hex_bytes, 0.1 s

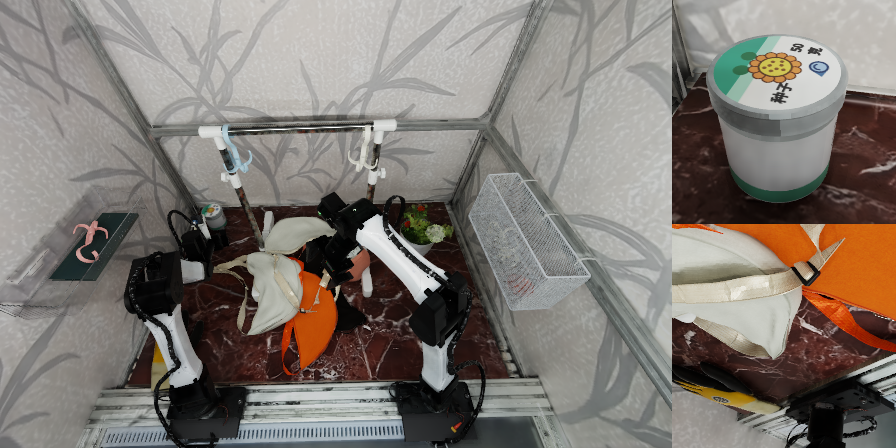R -52 655 382, -48 87 -13, 58 20 -79, 93. L -491 812 653, -22 30 93, 97 -1 23, 92. Camera 897, -1 76 65, 100 1 0

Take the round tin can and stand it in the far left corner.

8008008008008008000037FF802805800800800000
